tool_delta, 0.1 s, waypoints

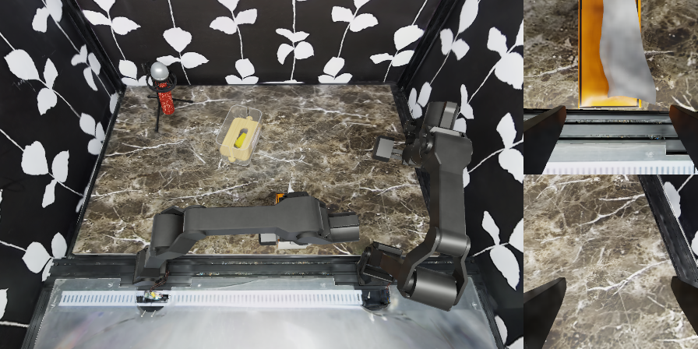R 374 660 417, 14 87 48, 96 0 -29, 86. L 81 702 230, 5 95 32, 100 -6 3, 85. Camera 859, -1 87 49, 100 1 0

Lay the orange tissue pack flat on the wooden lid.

R500500500500500500500 L499496557507499502501
